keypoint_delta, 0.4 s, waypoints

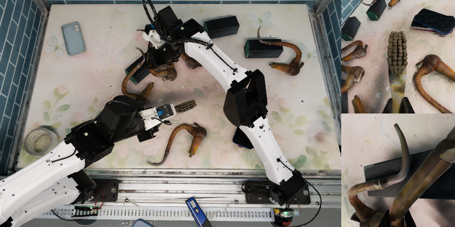R -80 769 455, -57 82 1, 72 50 49, 17. L -33 685 239, 69 58 44, 35 28 -90, 14. Camera 843, -1 94 34, 100 1 0

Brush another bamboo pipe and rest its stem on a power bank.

R505510496515510496491494479 L505490498503491506515497481
